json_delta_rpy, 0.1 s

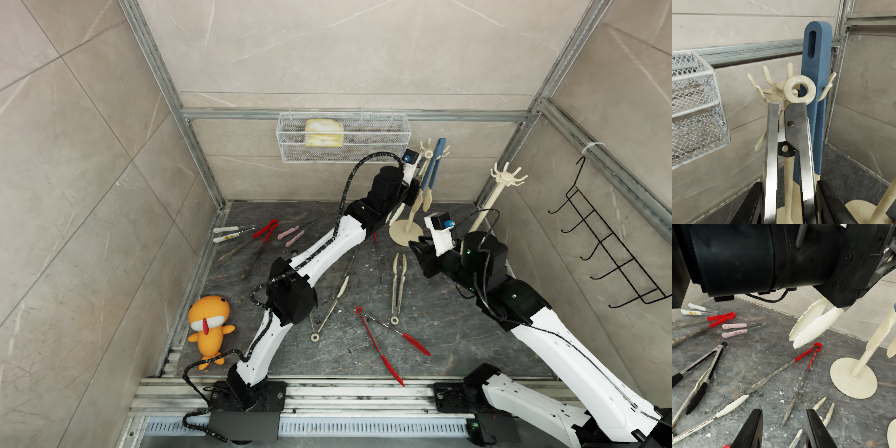R 293 -137 329, 81 46 -36, 50 -87 0, 29. L 500 -152 371, 78 -61 -11, -62 -79 0, 35. Camera -114 72 885, 64 0 -77, 1 -100 1

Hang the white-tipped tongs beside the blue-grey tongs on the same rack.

{"left": {"position": {"x": -0.1, "y": 0.0, "z": -0.5}, "grip": 0.00}}
